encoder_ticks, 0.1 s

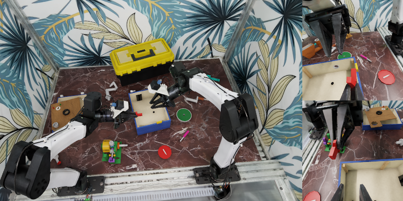R joints 22 100 81 -55 -57 -66, 287 -39 197, -18 83 -52, 98 15 -11, 25. L joints -22 76 36 11 60 32, 242 48 191, 6 -97 -24, -100 -4 -8, 9. Camera -139 -7 882, 55 -3 -84, -8 -100 -1
2293,3191,2967,1422,1401,1300,25,1797,2916,2460,2176,2735,2408,9

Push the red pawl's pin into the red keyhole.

2366,2971,2693,1827,1480,1376,24,1789,2855,2359,2364,2701,2566,0
